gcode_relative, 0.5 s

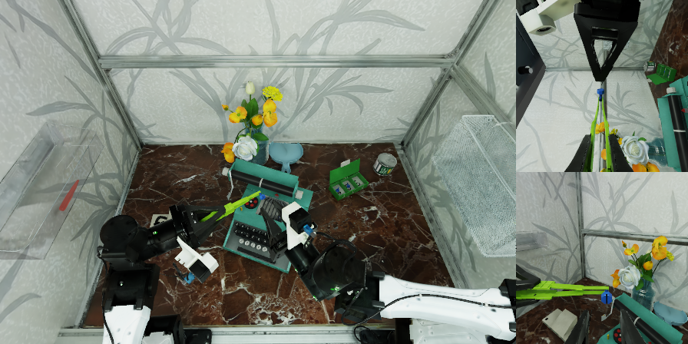R 212 49 362, 83 54 11, 55 -84 0, 30. L 203 159 360, 42 -91 2, 1 -2 -100, 17. Camera -79 74 873, 61 0 -79, 0 -100 0

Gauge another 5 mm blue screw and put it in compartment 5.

T1 G91 G1 X15.3 Y6.9 Z0.8 A0.0 B0.0 C0.0 S31.0
T2 G91 G1 X-0.7 Y0.1 Z0.6 A0.0 B-0.3 C0.0 S13.6
